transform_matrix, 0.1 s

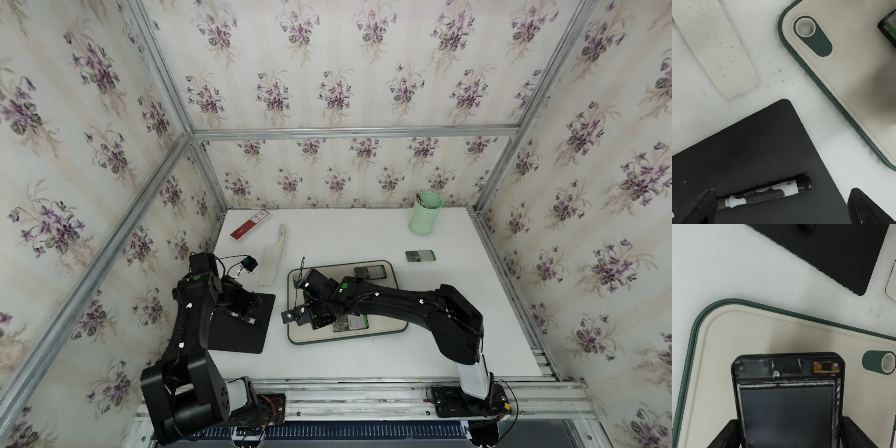R 239 134 90, 22 44 -87, 89 28 37, 57. L 281 324 131, 40 -30 -87, -57 -82 2, 78. Camera -123 60 899, 67 -2 -75, -4 -100 -1
right matrix: -0.407 0.886 0.220 0.239 0.852 0.283 0.440 0.134 0.328 0.367 -0.871 0.090; gripper: 0.057
left matrix: 0.720 -0.566 0.402 0.281 -0.483 -0.824 -0.295 0.324 0.498 0.018 -0.867 0.131; gripper: 0.078

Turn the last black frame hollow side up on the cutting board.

right matrix: -0.213 0.974 0.079 0.234 0.948 0.186 0.256 0.138 0.235 0.129 -0.963 0.061; gripper: 0.052
left matrix: 0.712 -0.579 0.397 0.274 -0.504 -0.815 -0.284 0.325 0.488 0.002 -0.873 0.128
